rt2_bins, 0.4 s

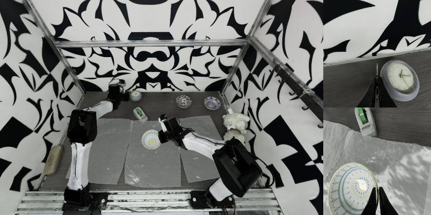R 323 -61 67, 45 45 -77, 42 -87 -26, 5. L 661 188 81, 84 -21 -49, -22 -98 5, 2. Camera -55 -56 800, 62 -1 -78, -1 -100 0

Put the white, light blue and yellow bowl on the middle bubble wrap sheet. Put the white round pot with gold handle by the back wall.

0 129 128 129 128 127 127 255 128 127 126 128 128 128 255
